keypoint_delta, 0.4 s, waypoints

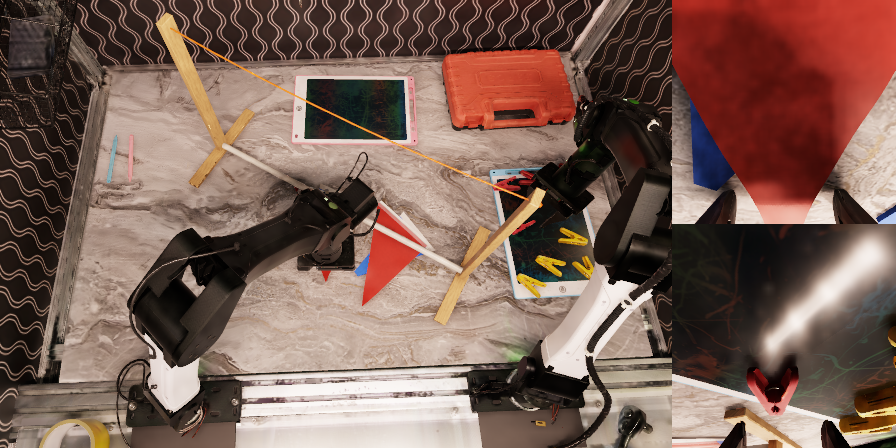R 388 813 341, -27 93 -26, 64 -3 -76, 43. L -24 852 257, -1 100 2, 100 1 1, 58. Camera 866, -1 93 37, 100 1 0

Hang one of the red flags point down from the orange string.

R498522501506502506502506514 L500509497494500500503499501
